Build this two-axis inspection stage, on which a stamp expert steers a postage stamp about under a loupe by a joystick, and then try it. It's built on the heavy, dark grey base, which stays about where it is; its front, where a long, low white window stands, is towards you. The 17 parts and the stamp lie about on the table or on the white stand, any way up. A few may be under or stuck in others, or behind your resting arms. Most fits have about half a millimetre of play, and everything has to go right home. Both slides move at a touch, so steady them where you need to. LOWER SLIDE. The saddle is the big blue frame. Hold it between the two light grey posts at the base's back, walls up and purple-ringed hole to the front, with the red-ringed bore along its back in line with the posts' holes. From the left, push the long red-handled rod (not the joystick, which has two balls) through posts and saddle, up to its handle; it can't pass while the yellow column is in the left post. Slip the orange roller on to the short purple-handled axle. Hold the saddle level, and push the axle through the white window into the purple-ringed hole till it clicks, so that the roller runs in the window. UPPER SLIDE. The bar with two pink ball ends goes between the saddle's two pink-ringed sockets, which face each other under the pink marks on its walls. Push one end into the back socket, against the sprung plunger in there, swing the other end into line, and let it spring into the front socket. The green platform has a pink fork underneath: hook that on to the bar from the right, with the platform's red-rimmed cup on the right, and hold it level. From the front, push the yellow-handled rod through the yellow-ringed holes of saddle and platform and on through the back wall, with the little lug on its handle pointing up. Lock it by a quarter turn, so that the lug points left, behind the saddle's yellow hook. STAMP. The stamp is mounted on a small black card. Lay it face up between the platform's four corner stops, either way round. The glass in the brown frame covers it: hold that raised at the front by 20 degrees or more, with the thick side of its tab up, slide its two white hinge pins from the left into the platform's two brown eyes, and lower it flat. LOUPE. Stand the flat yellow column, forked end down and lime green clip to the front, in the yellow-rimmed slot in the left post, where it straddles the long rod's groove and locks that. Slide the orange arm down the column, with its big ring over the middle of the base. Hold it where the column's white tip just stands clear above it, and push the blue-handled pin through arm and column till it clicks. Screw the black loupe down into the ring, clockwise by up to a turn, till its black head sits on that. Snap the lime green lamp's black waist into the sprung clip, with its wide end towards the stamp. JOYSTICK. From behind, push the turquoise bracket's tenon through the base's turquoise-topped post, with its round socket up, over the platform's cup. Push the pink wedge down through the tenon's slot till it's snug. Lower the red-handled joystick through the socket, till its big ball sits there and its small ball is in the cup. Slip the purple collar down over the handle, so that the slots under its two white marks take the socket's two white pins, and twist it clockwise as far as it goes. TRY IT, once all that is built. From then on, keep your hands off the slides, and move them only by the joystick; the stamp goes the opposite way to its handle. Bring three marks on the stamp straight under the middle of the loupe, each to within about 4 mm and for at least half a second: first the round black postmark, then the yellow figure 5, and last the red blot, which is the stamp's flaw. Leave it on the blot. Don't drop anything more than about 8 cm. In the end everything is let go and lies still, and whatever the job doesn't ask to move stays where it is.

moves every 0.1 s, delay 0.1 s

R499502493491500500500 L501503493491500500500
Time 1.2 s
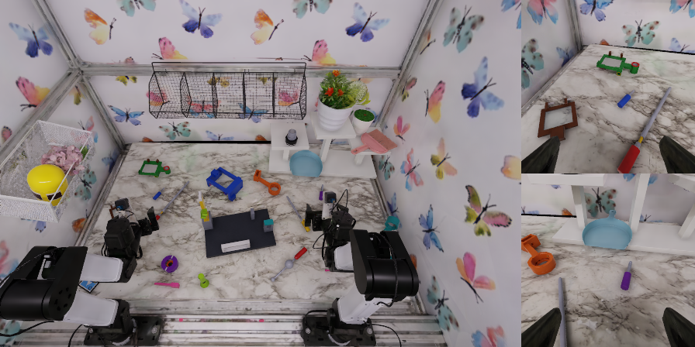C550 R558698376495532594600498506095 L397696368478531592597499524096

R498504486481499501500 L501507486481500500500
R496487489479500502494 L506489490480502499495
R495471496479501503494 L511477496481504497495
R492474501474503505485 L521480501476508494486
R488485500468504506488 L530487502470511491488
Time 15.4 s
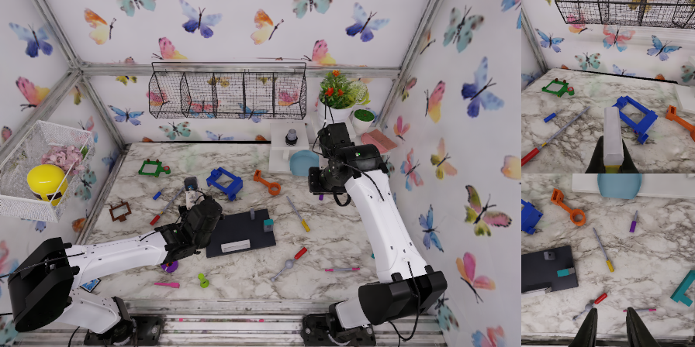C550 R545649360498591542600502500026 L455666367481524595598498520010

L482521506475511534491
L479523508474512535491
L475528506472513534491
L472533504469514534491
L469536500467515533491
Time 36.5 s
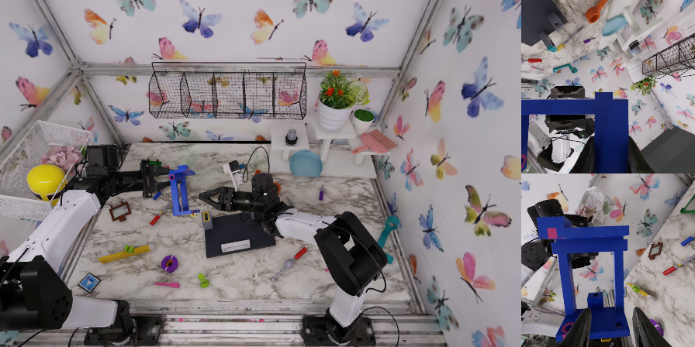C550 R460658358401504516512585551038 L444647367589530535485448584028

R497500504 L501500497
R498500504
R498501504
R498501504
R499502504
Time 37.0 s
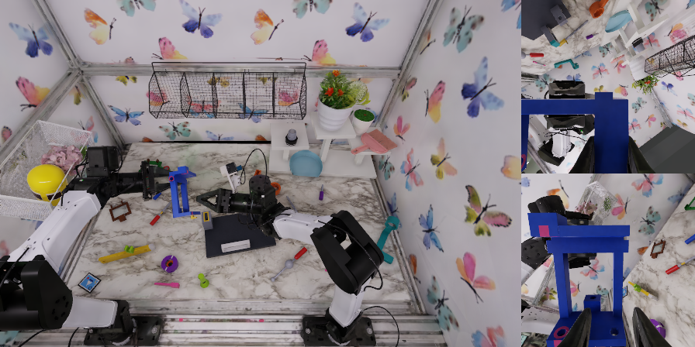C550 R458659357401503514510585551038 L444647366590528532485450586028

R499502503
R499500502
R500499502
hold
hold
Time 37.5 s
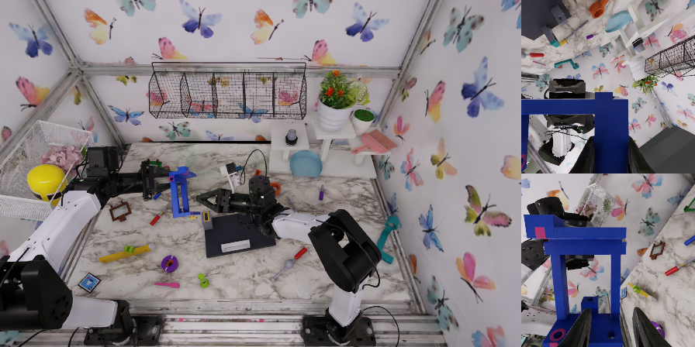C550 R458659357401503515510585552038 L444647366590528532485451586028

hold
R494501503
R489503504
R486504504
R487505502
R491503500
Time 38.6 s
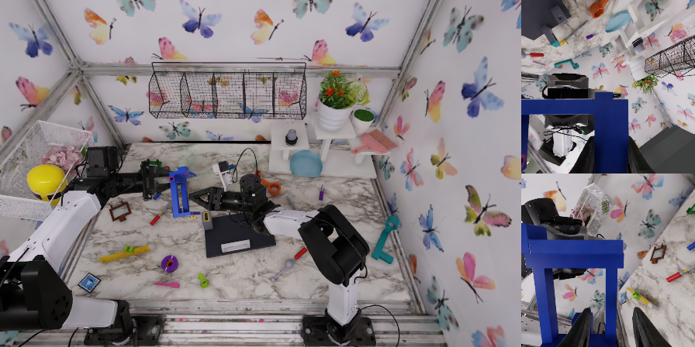C550 R452660360401502515510585552038 L444647366590528532485451586028

R496502499
R498501499
R499501499
R499502499
R499502498
R499502498
R499502499
R499502499
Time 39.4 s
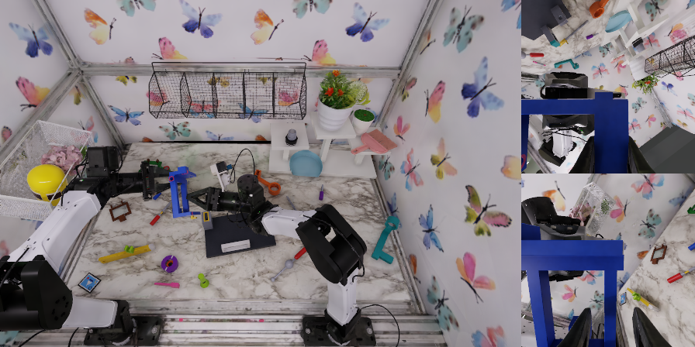C550 R450661360401502515510585552038 L444647366590528532485451586028

R495502500
R492501501
R490500502
R494500502
R495500502
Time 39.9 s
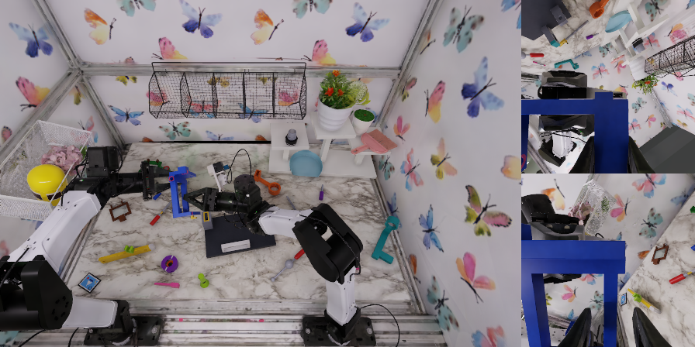C550 R448661360401502514509585552038 L444647366590528532485451586028

R494501501
R492502501
R492503501
R495503501
R498503501
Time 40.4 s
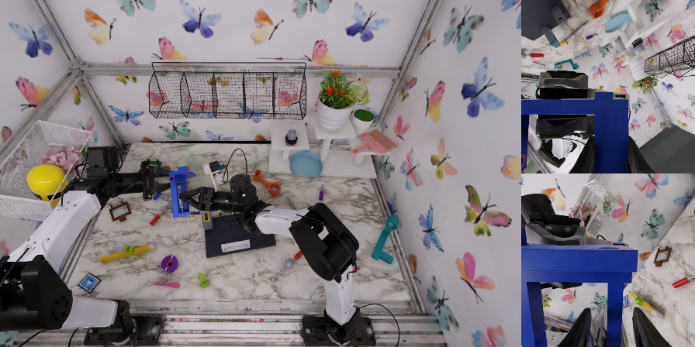C550 R445661360401502514509585553038 L444648366590529533485450586028

R500503501
R500502501
R500502500
R500502500
hold
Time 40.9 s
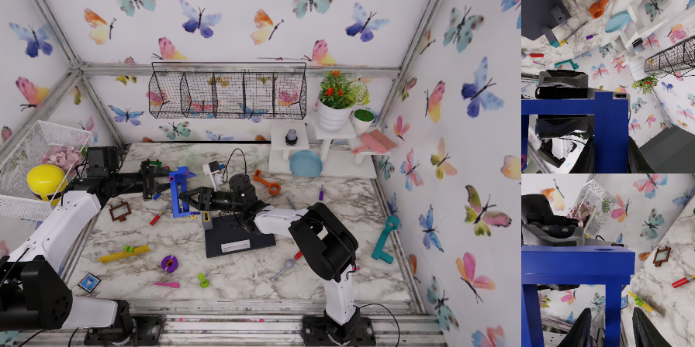C550 R445661360401502515510585552038 L444648366590529533485450586028

hold
hold
hold
hold
R500499500500499500462
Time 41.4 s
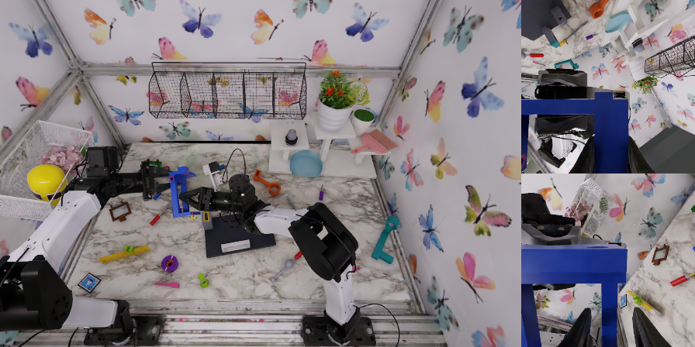C550 R445662360401503515510585551038 L444648366590529533485450586028

R500499500500499500462
R500499500500499500484
R501501501500500500489
R501501501500500500489
R501501501500500500489
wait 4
L500500500500500500521
L500500500500500500521
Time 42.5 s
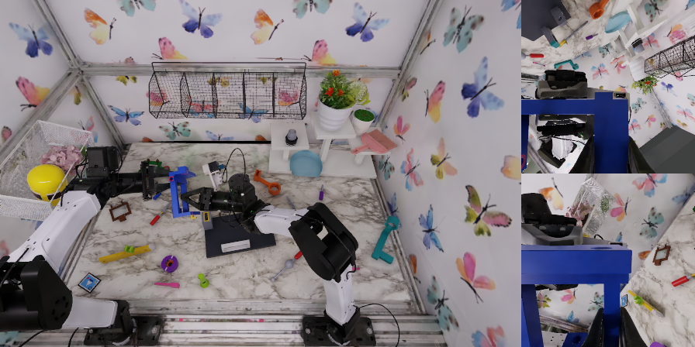C550 R445661360401503514510585552012 L444647366590529533485450585028

L500500500500500500518
R500495500
R500495500
R500495500
R500495500
R500496500
R500495500
R500496500
R501496500
R501496500
R501496500
R500496500
R500496500
R500497500
R501497500
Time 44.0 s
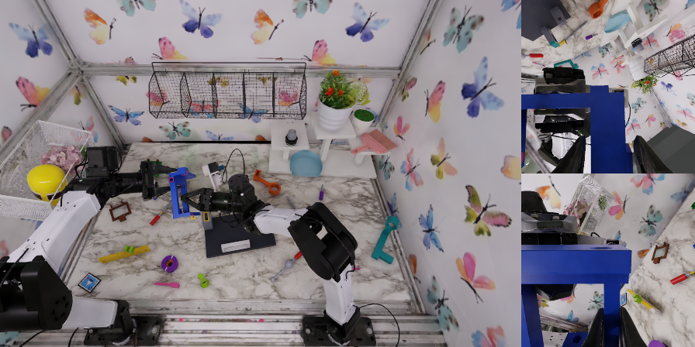C550 R445662360401504514510586551012 L444647366590528533485450585047

R501497500
R500498500
R500498499
R500498499
R500498499
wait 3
L493501491498502501500
L486501482497504501500
L477499482500503504500
L473498485504501506500
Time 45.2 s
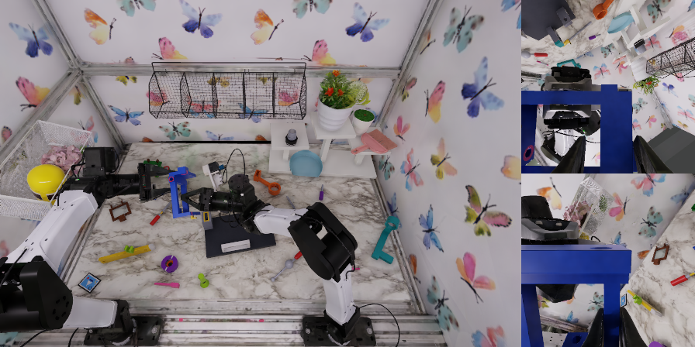C550 R445662360401503514510585551012 L441647364590530532486451586047

L476502490511501516500
L480507494516501524500
L485507496522503532500
L486506496525504536500
R507527516494509484490 L485503493527506539500
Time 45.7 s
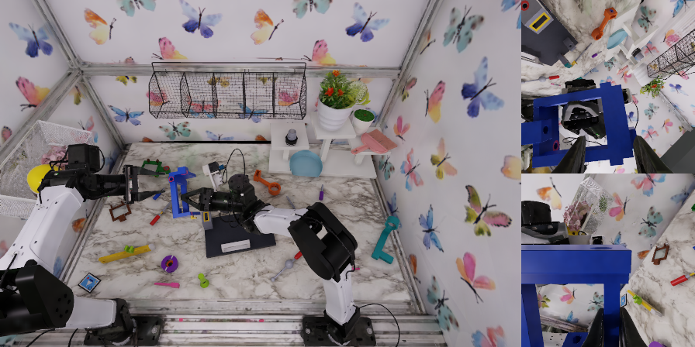C550 R445662360401503514510585551012 L433647362584540536495438578047

R513555532489519469490 L484501492527507541500
R522567537487523457490 L482501490526509542500
R532564535488524452490 L480501490524510543500
R544558525490520450490 L477500489522511544500
R554555514490516449490 L476498488521511545500
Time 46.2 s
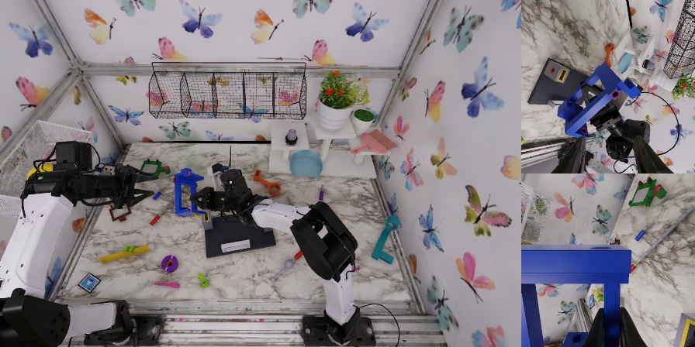C550 R449677370413539531549580535012 L428645358563561549537422550047

R564549502490512448490 L473496486520512546500
R571543494490509447490 L471495485519512546500
R577536487491505447490 L468492484517513547500
R581531482491502447490 L467491483515513548500
R582530479490499449490 L465489481513513549500
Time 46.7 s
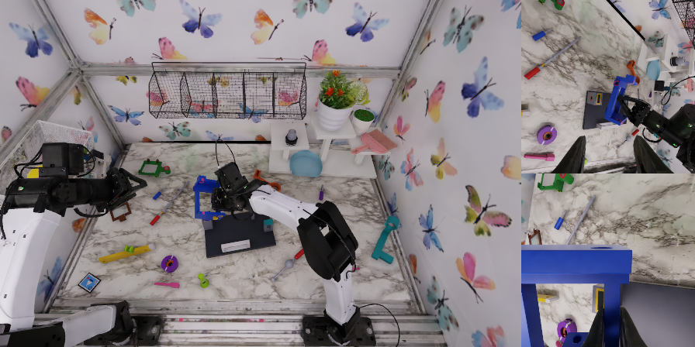C550 R468689372452580536588543520012 L420641352537572559578442523047

R582530476489498451490 L464488479511513549500
R562526480490498463490 L464484478510512548500
R543522485491499474490 L464481479509511546500
R526516490492500484490 L474481484508508534500
R517513493494500489490 L484483489506505523500
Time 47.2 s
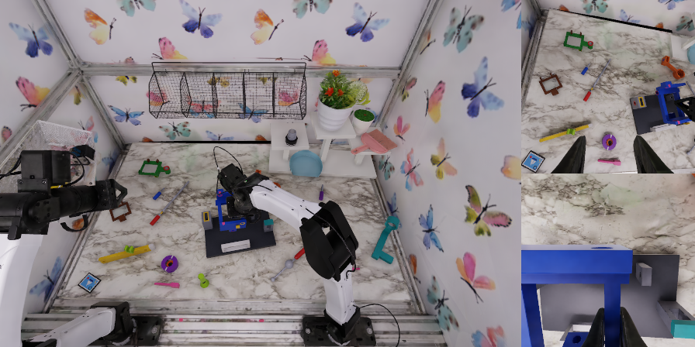C550 R487694367487594531598507519012 L410635344509573567599485502047

R514511494494500491490 L493492514506507515500
R513510495495500491490 L497499537506509513500
R513510495495500491490 L499516558503512511500
R513510495495500492490 L502533572500514509500
R512510494495500493490 L502549574497514508500
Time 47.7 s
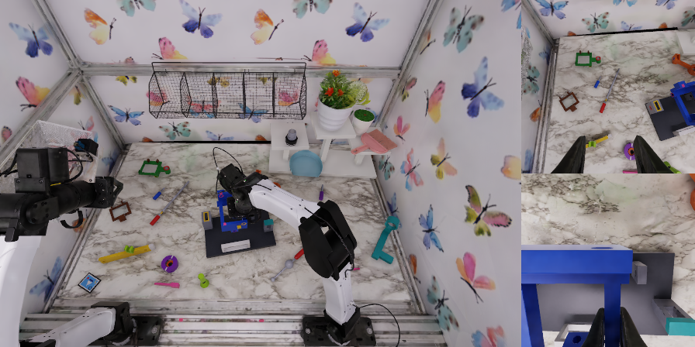C550 R487694367489595530598505519012 L409632348505569572600501493047

R511508494495500494490 L502553571497514507500
R507504495497500496490 L501553563499514506494
R503501497 L501552559501515505494
L500560553500515505494
L500567548499515504500
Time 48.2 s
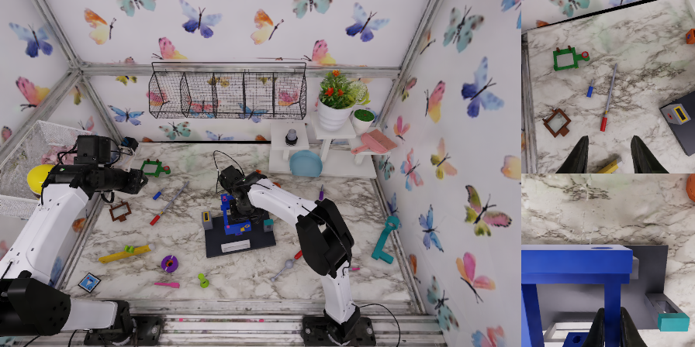C550 R491697365496597526598499519012 L411659374513579560596504474041

L500571541499515504500
L500573536499514503500
L498575528498512503500
L496576521497509502500
L499566511495506501495
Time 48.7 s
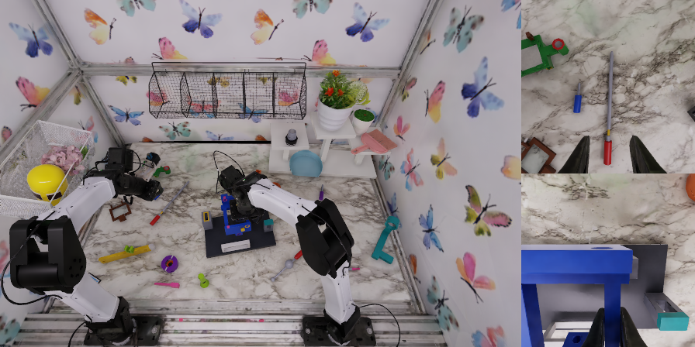C550 R491697365496597525598499519012 L412690385519585549591503459040

L503555504493504500495
L504532503496503500500
L503517503
L501509501
L500509500
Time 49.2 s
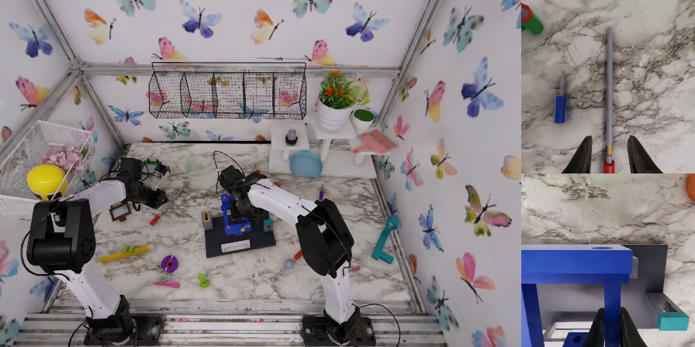C550 R491697365496597525598499519012 L411704387521588543590500457035

L500509499
L500509499
L500510498
L500509498
L500506498
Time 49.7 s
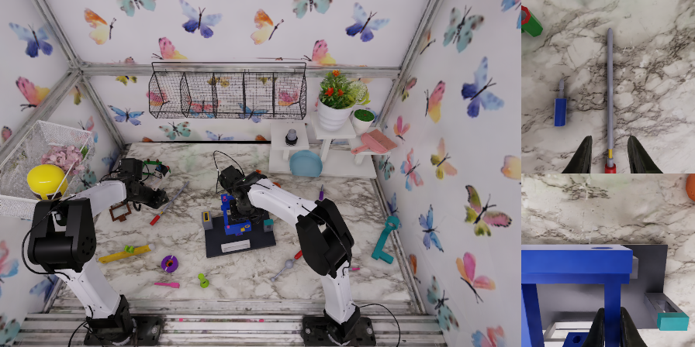C550 R491697365496597525598499519012 L412706387521588543590500456035

hold
hold
hold
L502505508502499500500
L504511517504499501500
L504511516503499501500
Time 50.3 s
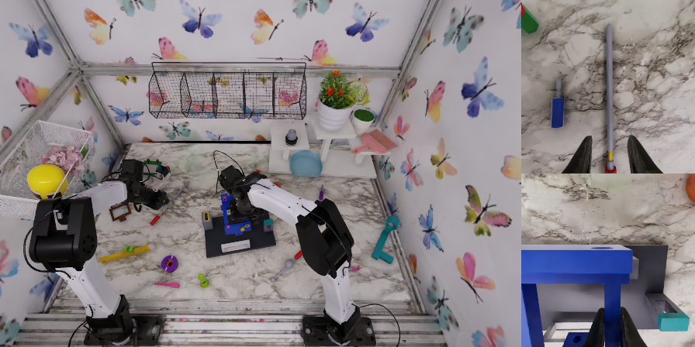C550 R491697365496597526598499519012 L412707387521588543590500456035

L504512511500499501500
L503510507499499501500
L502508511
L502507514502498501500
L502503517504498501500
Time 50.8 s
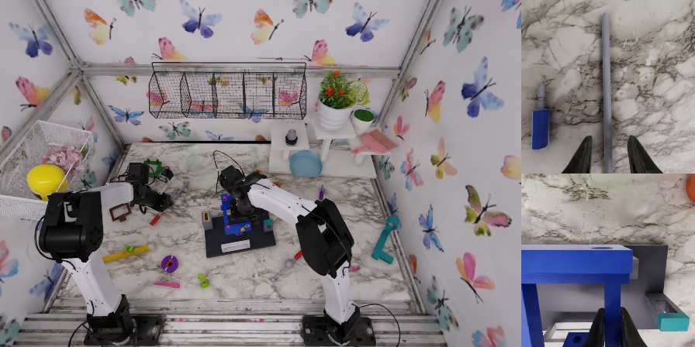C550 R491697365496597526598499519012 L413715389522589540589499454035

L501498516505498501500
L501498514504498501500
L501500511502498501500
L501503509
L501504508500498501500
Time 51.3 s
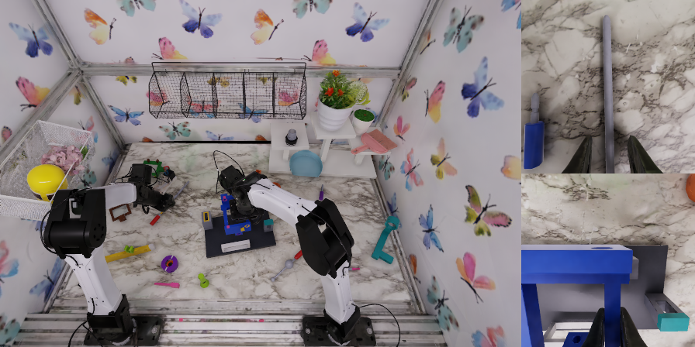C550 R491697365496597526598499519012 L414717391522588542589499454035

L501500509
L500498508
L500498507
L500499506
L500499506
L500499506
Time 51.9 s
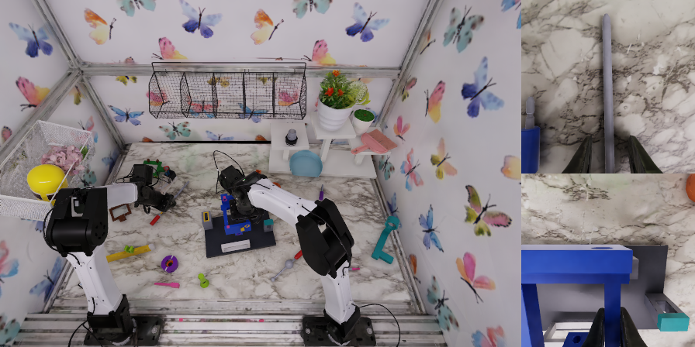C550 R491697365496597526598499519012 L414718392522588542589499454035

L500499505
L499499502
hold
hold
L499499500500500500465
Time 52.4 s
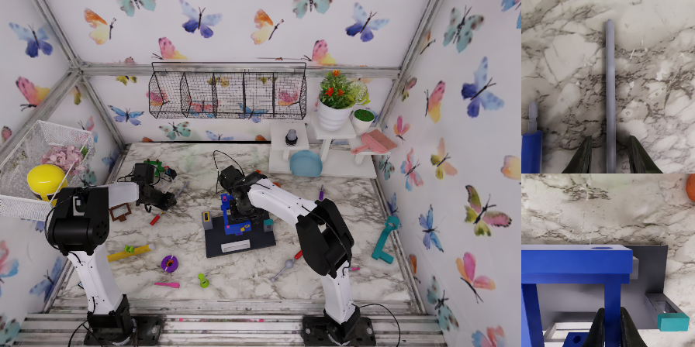C550 R491697365496597526598499519012 L415718393521588542590500456035

L499499500500500500465
L499499500500500500485
L500499499500500500493
L500500499500500500493
L500499500500500500493
L500500499
L500499499
L500500499
hold
R495509505502500503490 L500493493496500500493
R489518509505500506490 L501487486493500500493
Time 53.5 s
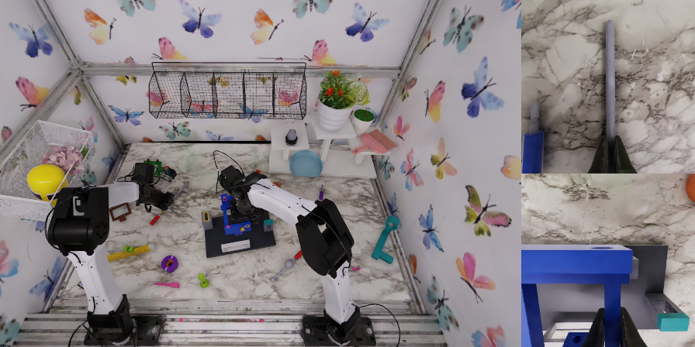C550 R491697365495596526598500519012 L414718393521588543590500456008

R492529506504500505490 L508475481492499497493
R497538499 L516465477492498494493
R507536490497499499490 L532452466493499489493
R514532485494499497490 L546442462495501485493
R512523487495499497490 L551439454496504485493
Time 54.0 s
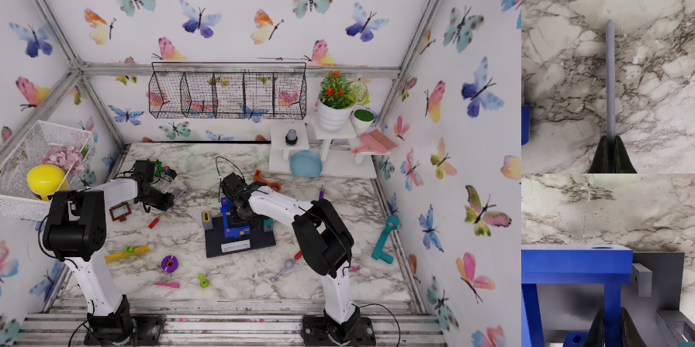C550 R489704366492595530598502519012 L417714387522592534590494458007

R509516491496499498490 L550446444495506486493
R506509495 L537459433494512493493
R504508497 L527467426494517498493
R505508496 L501479427498527510493
R506508496 L480489429502535520493
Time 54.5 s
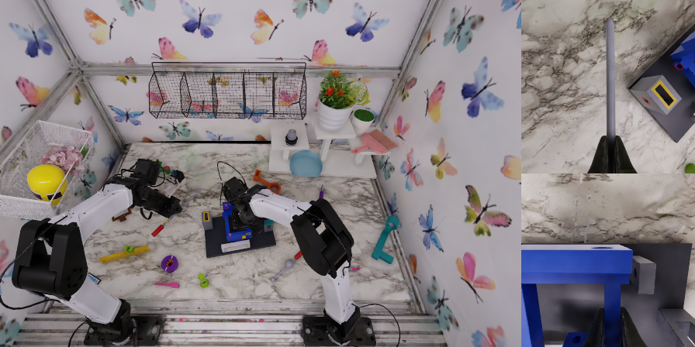C550 R491708364493596527598502519012 L433693365534590527583485447007

R505507496 L472500442504541519493
R503504497 L473507454505544516493
R501502498 L482510480507544505493
L489512498508543496493
L490515518511541488493
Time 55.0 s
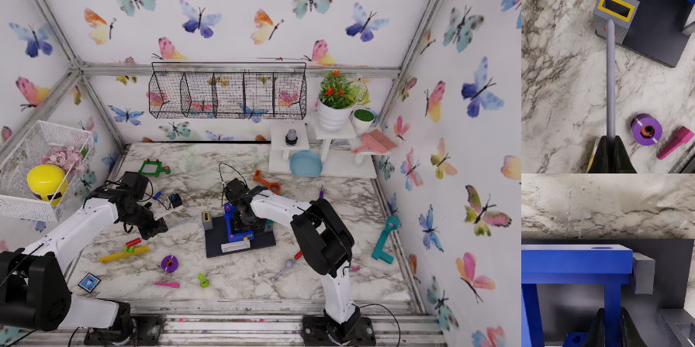C550 R492710363494597525598501520012 L425692349527594518556499417007

L489519531513539483493
L488519538515530483493
L489517538517522486493
L502517520510512490493
L512518504501505493493
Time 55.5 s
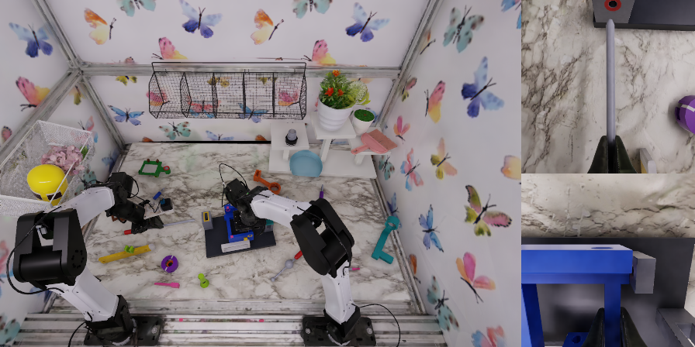C550 R493710363494597525598501520012 L416704358544589511524501403007

L514510498499502495493
L513506494498501495493
L510501495498501495493
L508499496499500495493
L508499495498500495493
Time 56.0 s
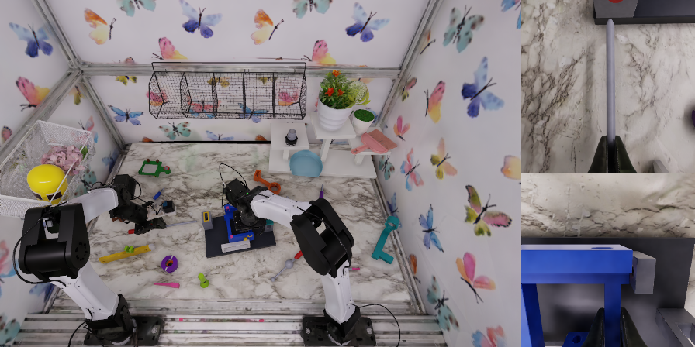C550 R493710363494597525598501520012 L417709360545588512520503402007

L508499495498500495493
L507499495498500495493
L506500496498500496493
L504500496
L502500497
